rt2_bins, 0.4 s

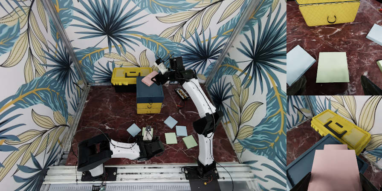R 510 -42 312, 57 58 -59, 71 -70 0, 75. L 209 14 61, 79 -11 -60, -13 -99 1, 93. Camera -101 67 882, 62 -3 -78, -2 -100 2

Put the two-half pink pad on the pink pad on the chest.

0 128 128 128 128 128 128 81 128 128 128 129 127 128 1
